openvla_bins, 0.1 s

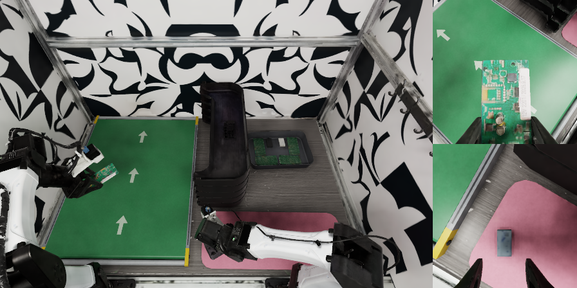R -3 314 815, -24 28 93, 87 -38 33, 46. L -374 111 759, 43 21 88, 64 62 -46, 47. Camera 911, 1 -61 -79

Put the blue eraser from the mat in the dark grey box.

128 128 128 128 128 128 128 128 128 128 128 128 128 111
